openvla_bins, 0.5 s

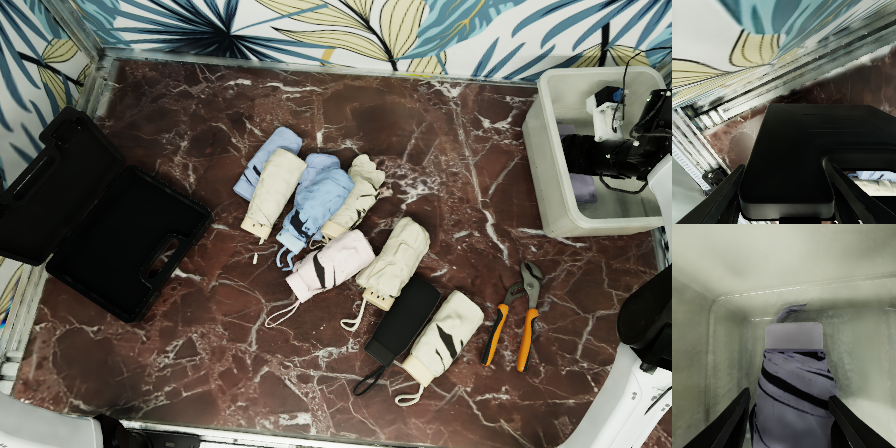R 439 -132 816, -18 -19 96, 98 4 20, 64. L -481 -12 576, -12 26 96, 47 -83 29, 73. Camera 764, 0 -32 -95

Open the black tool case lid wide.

138 129 75 132 137 126 176 129 128 128 129 128 129 198
